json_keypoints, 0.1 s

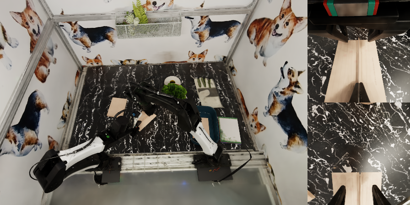R 274 36 116, 12 -15 -98, -70 -71 2, 40. L 208 98 102, 59 -58 -56, -70 -72 0, 2. Camera -191 1 983, 52 1 -86, -3 -100 -3
{"right": {"points": [259.1, 53.7, 234.0, 295.0, 57.7, 115.7, 252.7, 14.7, 116.8]}, "left": {"points": [137.0, 167.1, 169.2, 200.6, 89.6, 102.4, 216.1, 105.5, 102.4]}}

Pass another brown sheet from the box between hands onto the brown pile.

{"right": {"points": [255.9, 49.4, 244.0, 291.1, 50.9, 125.1, 247.7, 6.7, 127.9]}, "left": {"points": [138.6, 165.4, 175.0, 205.5, 86.4, 113.5, 219.4, 100.7, 113.6]}}
